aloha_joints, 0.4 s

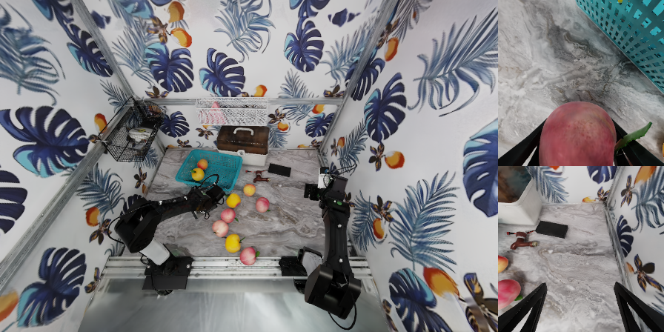R joints -21 57 48 -33 -13 -11, 299 -379 206, 75 -5 -66, -7 -100 0, 93. L joints -39 94 53 -44 -29 -73, 269 190 49, 35 33 -88, 59 -80 -7, 75. Camera -126 -63 895, 63 1 -78, 0 -100 0
[-0.685, 1.638, 0.919, -0.761, -0.507, -1.273, 0.80, -0.369, 0.997, 0.841, -0.572, -0.230, -0.192, 1.00]

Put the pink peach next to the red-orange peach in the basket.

[-0.643, 1.389, 1.061, -0.709, -0.413, -0.627, 0.37, -0.369, 0.997, 0.841, -0.572, -0.230, -0.192, 1.00]
